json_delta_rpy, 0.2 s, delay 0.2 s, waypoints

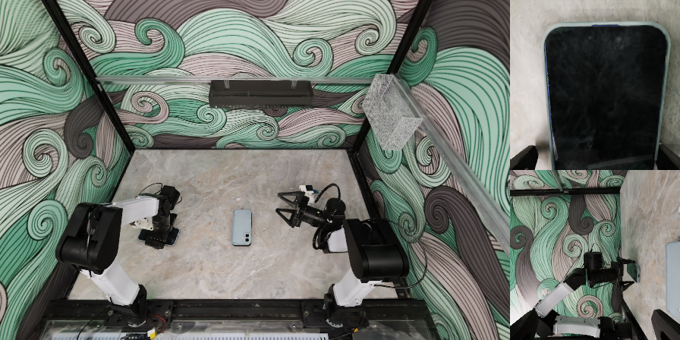R 308 -141 176, 42 91 -1, -3 0 -100, 92. L 264 304 15, 3 27 -96, 99 -14 -1, 92. Camera -137 -51 883, 65 0 -76, 0 -100 0

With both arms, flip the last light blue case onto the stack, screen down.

{"right": {"position": {"x": -0.3, "y": -0.3, "z": -0.3}, "rotation": {"roll": 0.0, "pitch": -0.1, "yaw": -0.1}, "grip": 1.00}, "left": {"position": {"x": 5.3, "y": -0.9, "z": 5.1}, "rotation": {"roll": 0.0, "pitch": -1.5, "yaw": -0.5}, "grip": 1.00}}
